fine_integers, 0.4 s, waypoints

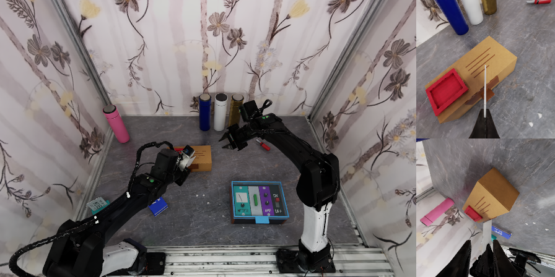R 417 -19 184, 17 64 -75, -71 -44 -54, 28. L 327 144 148, 69 -35 -64, -58 -79 -20, 1. Camera -116 62 882, 62 -2 -78, -1 -100 1
41681,-1923,18411,-21953,10241,1590,2788,32734,14360,14821,25861,-9917,12920,95

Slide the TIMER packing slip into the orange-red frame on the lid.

41710,-1967,18405,-21886,10301,1592,2812,36792,7091,17471,20340,-16058,16902,0
